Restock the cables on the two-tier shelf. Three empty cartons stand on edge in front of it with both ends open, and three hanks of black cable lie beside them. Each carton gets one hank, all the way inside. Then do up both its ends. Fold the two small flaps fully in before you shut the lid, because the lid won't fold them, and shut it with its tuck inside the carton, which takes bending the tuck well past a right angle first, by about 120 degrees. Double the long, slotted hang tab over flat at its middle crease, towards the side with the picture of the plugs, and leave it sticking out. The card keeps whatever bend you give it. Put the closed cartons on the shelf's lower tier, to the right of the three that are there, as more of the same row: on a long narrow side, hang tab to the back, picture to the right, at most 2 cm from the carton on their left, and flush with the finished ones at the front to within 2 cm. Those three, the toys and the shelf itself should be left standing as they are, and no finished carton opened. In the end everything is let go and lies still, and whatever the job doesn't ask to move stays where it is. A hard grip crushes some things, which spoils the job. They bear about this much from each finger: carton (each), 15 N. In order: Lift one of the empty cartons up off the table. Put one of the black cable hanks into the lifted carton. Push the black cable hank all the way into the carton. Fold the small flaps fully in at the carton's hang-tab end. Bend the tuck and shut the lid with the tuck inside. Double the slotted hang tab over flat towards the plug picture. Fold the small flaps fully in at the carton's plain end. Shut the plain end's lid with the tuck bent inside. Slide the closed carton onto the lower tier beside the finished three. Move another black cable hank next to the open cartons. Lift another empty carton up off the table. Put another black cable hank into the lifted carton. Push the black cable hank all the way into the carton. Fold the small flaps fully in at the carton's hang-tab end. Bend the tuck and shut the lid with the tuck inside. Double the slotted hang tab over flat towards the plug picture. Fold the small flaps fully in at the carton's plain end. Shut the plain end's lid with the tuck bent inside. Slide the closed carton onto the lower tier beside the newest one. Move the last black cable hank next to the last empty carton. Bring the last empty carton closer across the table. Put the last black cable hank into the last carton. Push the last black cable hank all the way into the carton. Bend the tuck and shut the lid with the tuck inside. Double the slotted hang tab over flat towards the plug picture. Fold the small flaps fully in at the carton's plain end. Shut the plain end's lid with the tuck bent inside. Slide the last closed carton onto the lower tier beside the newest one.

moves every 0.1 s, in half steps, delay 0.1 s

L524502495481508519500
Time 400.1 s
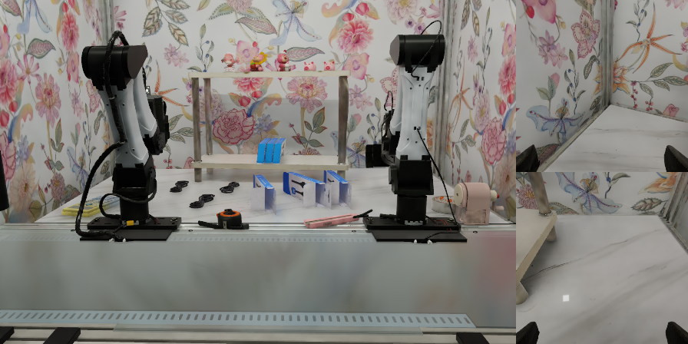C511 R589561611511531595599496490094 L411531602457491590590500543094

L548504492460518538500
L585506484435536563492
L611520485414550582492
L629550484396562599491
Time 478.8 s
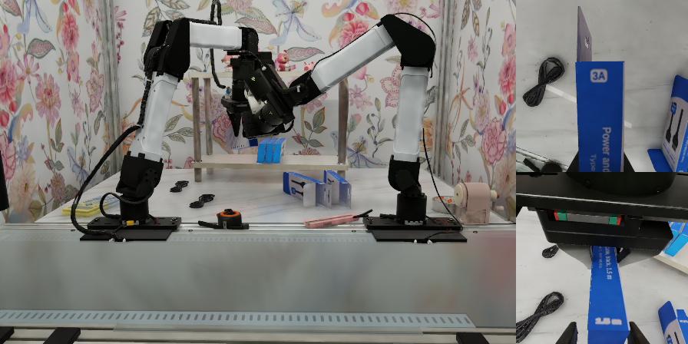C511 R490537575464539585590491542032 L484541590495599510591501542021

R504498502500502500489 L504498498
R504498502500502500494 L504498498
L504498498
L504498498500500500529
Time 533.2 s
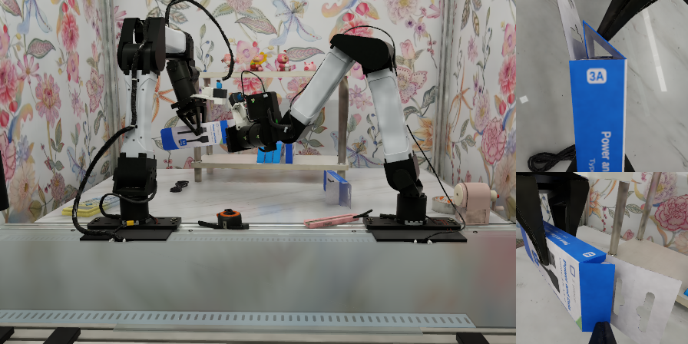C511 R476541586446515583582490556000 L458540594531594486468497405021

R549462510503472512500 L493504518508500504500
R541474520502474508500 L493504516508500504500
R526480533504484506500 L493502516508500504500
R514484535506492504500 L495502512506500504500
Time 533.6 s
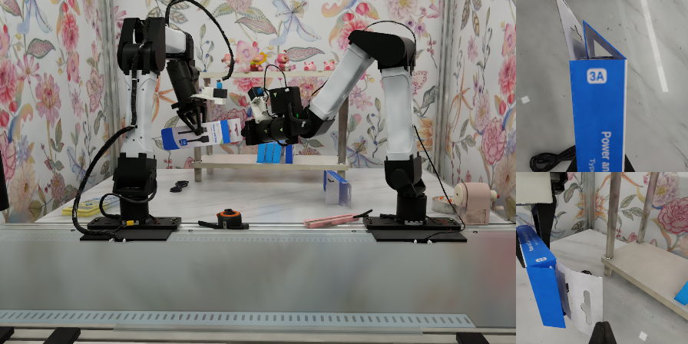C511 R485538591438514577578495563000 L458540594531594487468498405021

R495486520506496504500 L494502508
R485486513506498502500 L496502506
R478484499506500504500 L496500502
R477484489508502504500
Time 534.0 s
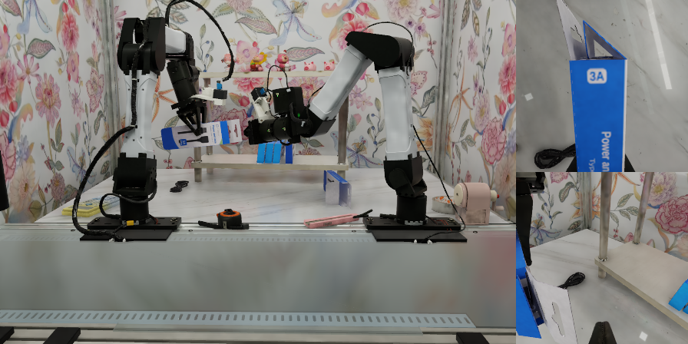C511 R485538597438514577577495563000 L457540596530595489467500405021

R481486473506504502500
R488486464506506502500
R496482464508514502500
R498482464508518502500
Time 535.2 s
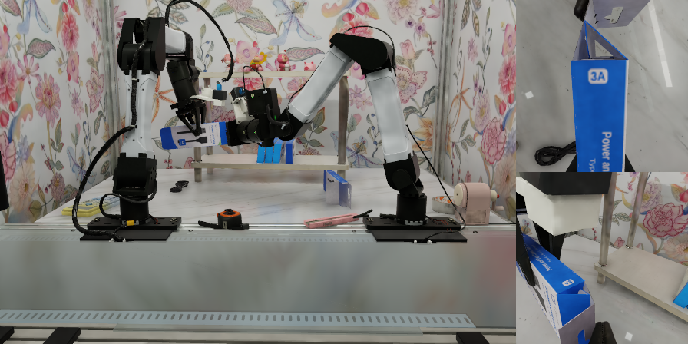C511 R476537591452510587587491549000 L457540596529595490467500406021

R490496492
R492496490
R491496488
R491496488500494502500
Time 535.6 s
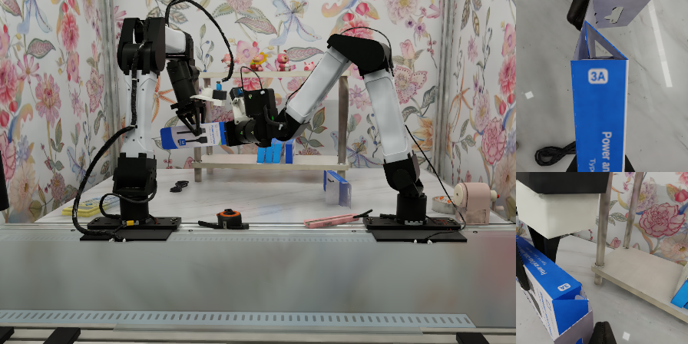C511 R475537591454510588588491547000 L457540596529595490467500406021

R491496488500494502500
R491496488
R491496488
R491496488
R494498490
R494498492
R496498492 L504500504
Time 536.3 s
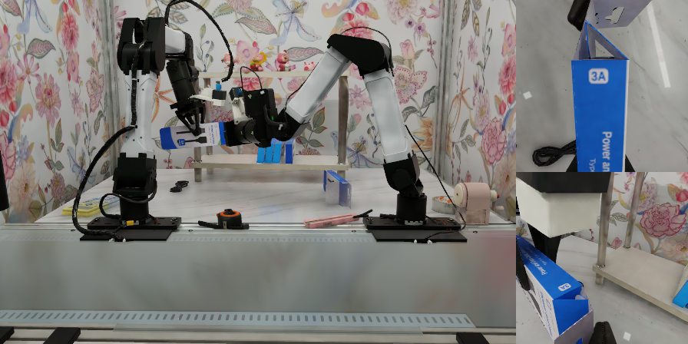C511 R475537591453510588588491548000 L456540595529595489467499405021

R496498492 L504500504
R496498492 L504500504
R496498494 L502500504
R496498494 L502500504
R498498494 L502500504
R498498494 L502500504
R498498496 L502500504
R498498496 L502500504
R498498496 L502500504
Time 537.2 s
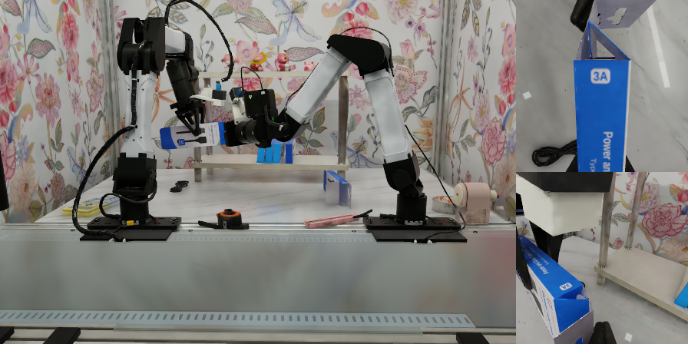C511 R475537590452509587587492548000 L456540595529595489467499405021

R498498498 L502500504
R498498498
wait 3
R508498500500502498500
R516498501500506496500
R526496499500506496500
R534498496500506498500
R536500488500508498500 L496502502
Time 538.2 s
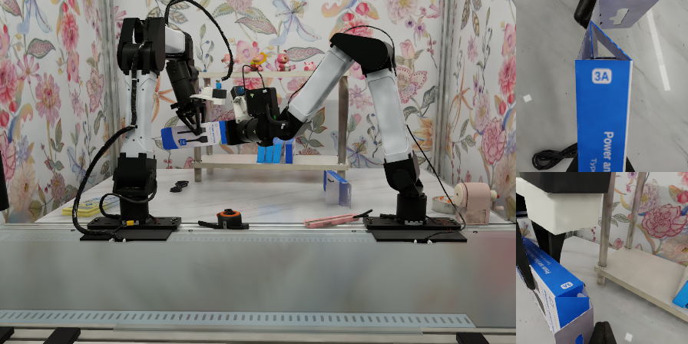C511 R476536589451510587586492550000 L457540595531594488468499405021

R533502484500512496500 L494502502
R523502479500514498500 L494502500
R525504483500522496500 L490504490496500508500
R526508491500526496500 L487504489496500508500
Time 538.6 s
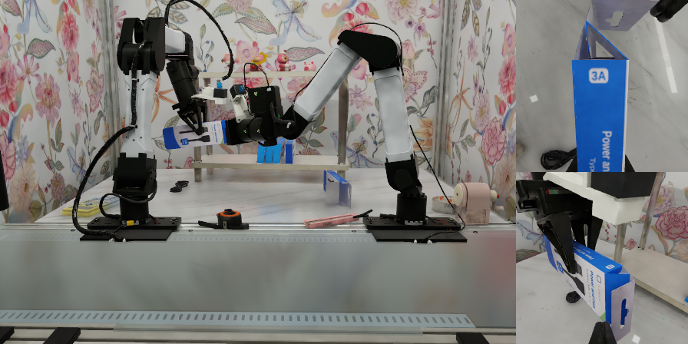C511 R474535580445510583582492556000 L458540597533594491468503405021

R524508497500528496500 L487504489496500508500
R519508513500528498500 L488504491496500508500
R511508526500530498500 L489502488496502506500
R510506546502530498500 L492502490
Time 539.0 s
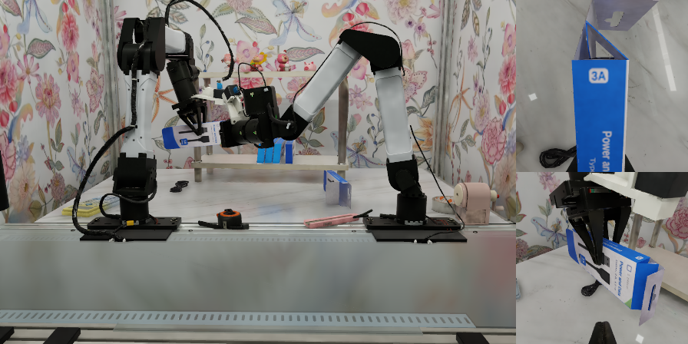C511 R470535573442510581581492559000 L458540597531595491468502405021

R513512555502530498500 L496500492
R523520555500530496500 L498500496
R530518553500530496500
R532512551502530496500
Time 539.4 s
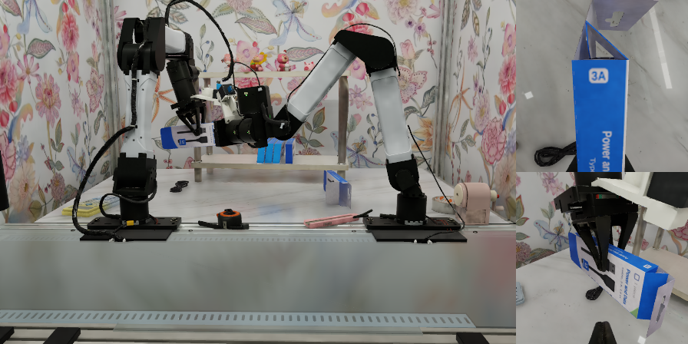C511 R467535573442510581581492558000 L457540596530595490468500405021

R534512550502530496500
R534512550502530496500
R534512550502530496500
R532512543500526496500
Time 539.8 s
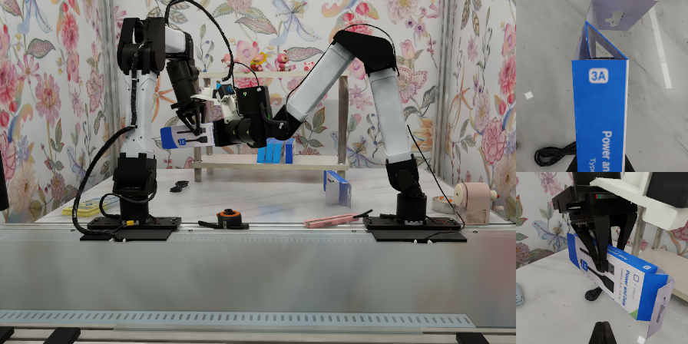C511 R467535574444510582582492557000 L457540596530595490468500405021

R530508533500522498500
R523502519500516498500
R514500509500510500500
R508502506
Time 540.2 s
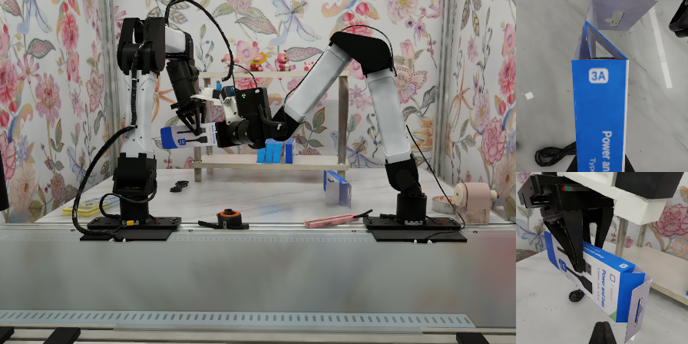C511 R470536578452510587587491549000 L457540596530595490467500405021

R504502502
hold
hold
hold
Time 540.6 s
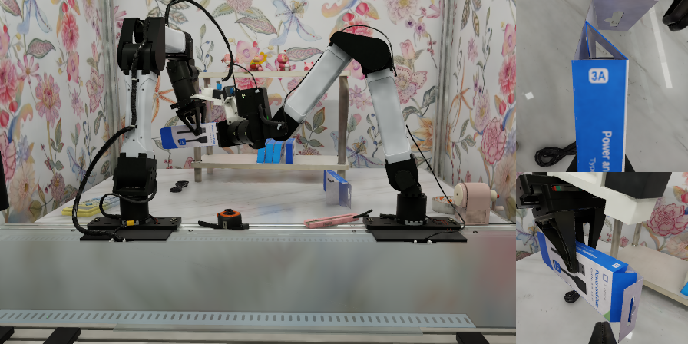C511 R471536579453510588588491548000 L457540596530595490467500405021

hold
R506506504500504496500 L510500496500502500500
R516508507500510494500 L520500493500506500500
R525508511502516494500 L526500489500508500500
R529504513502520494500 L528500489500510500500
R531502513504520496500 L520502491500506500500
R529500511504520496500 L512502495
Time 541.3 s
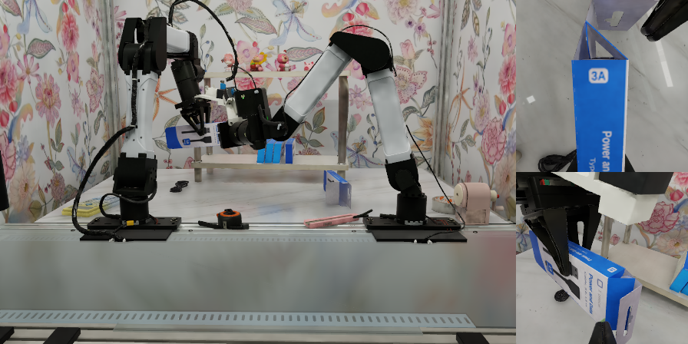C511 R474537580459510591590489542000 L460540594529595488463500407021

R529500511504520496500 L504502498
R531498511504520496500 L500502502
R530498509504520496500 L502500500
R530498509504518496500 L504502500
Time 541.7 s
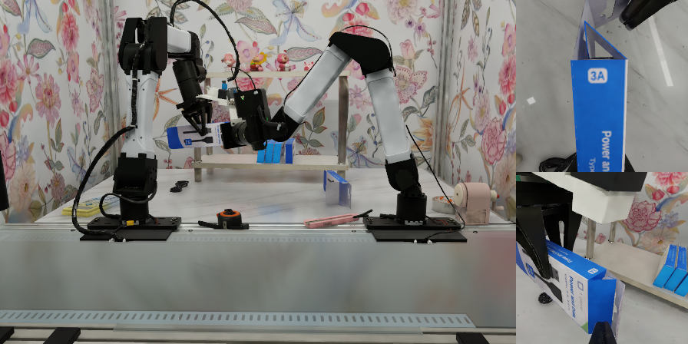C511 R478537582468509594593487533000 L461540594529595488462500407021

R524500505502516496500 L512500495500502500500
R520500503502512494500 L518500493500506500500
R516502503502510494500 L522502491500508500500
R512500501502508496500 L522502491500508500500
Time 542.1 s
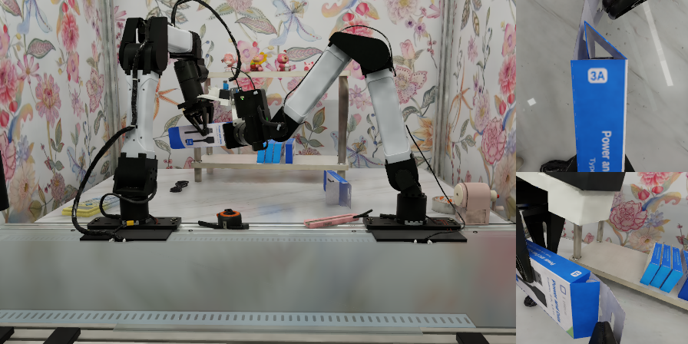C511 R481537583474509596595486527000 L463540593529595487460500408021

R510500502500504496500 L514500493
R506500500 L508502498
R504500500 L504502500
R504498500
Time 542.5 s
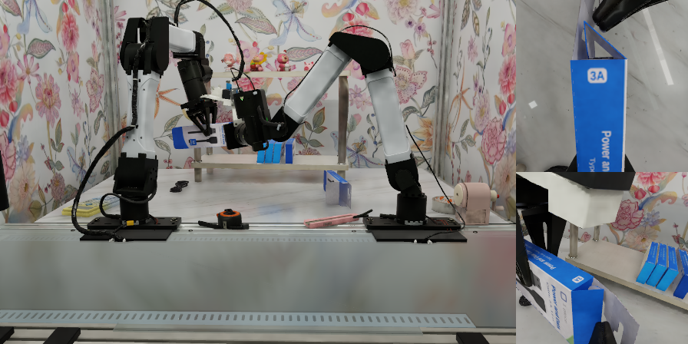C511 R481537583476509597596485525000 L464540592529595487458500409021

R504496500
R504496500
R504496500
R504494500
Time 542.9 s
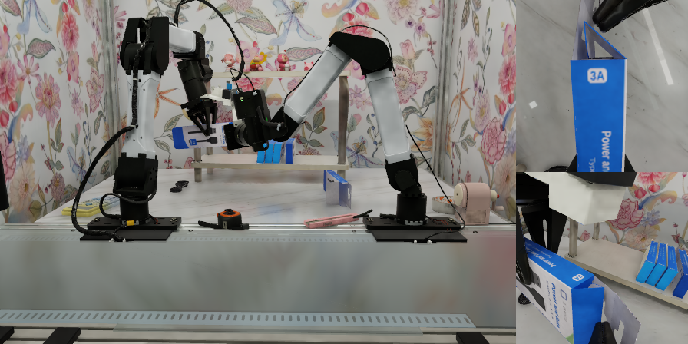C511 R482538583476510597595484525000 L465540592529595487458500409021

R502494500
R502494500
R502494500
R502494500
R502494500
R502494500
R502494500
R500496500
hold
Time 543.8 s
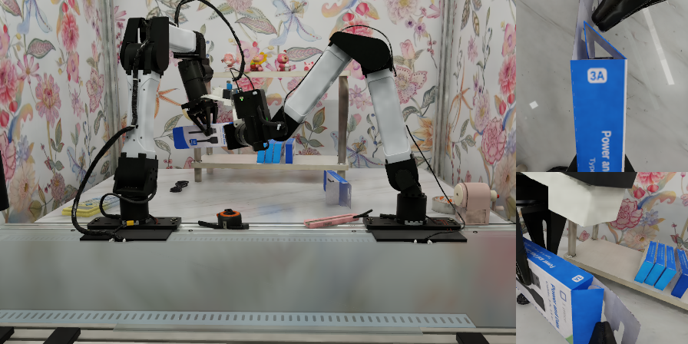C511 R482537583477510597596484525000 L465540592529595487457500410021

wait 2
R498496500502500502500 L504500498
R496494500502500504500 L508500496498502500500
R496494500 L512500493498504500500
R494498498500498504500 L514500491498506500500
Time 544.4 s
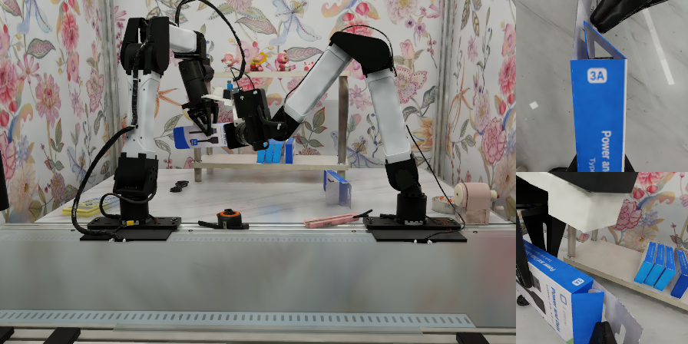C511 R482537583477509597596484524000 L465540592529595487457500410021

R492498498 L516500491
R490498498500494502500 L516500489498506500500
R490498498500494502500 L514500491
R490500496500494502500 L512500491498504500500
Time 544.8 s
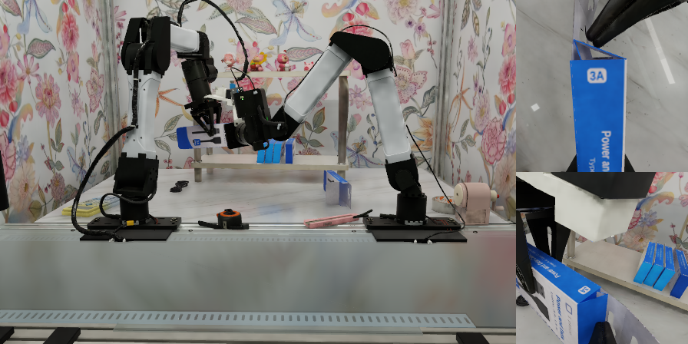C511 R482537583477509597596484524000 L468540591528595486454501411021

R490500496500494502500 L508500494
R490500498500494502500 L508500494
R490500498500494502500 L508500494
R490500498 L506500494
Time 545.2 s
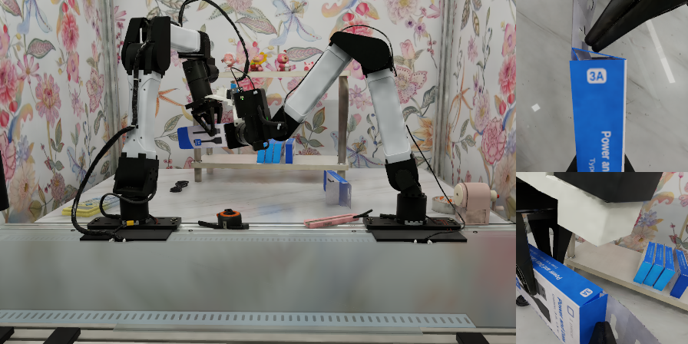C511 R482537583477509597596484524000 L468540591528595486454501411021

R492500498 L506500494
R492500498 L506500494
R492500498 L504500494
R494502498 L504500496
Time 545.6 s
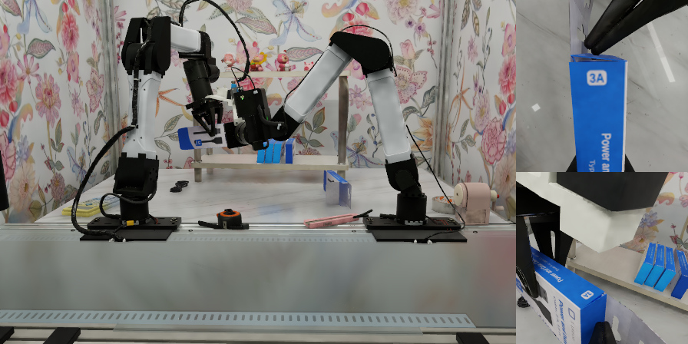C511 R482536583477509597596485524000 L468540591527595486453501412021

R494502498 L504500496
R494504498 L504500496
R494504498 L504500496
R496504498 L504500496
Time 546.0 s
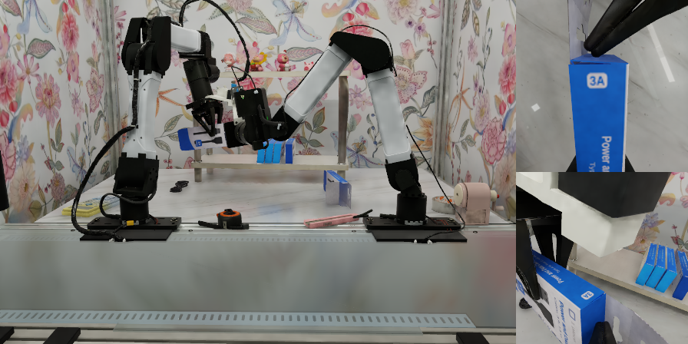C511 R482536583476508597596486525000 L468540591527595486453500412021

R496506498 L504500498
R496506498 L504500498
R498506498 L504500498
R498506500 L504500498
R498506500 L504500498
R498506498 L504500498
R507500482498498500500 L504500498
R516496465498496504500
R536494458496488504500
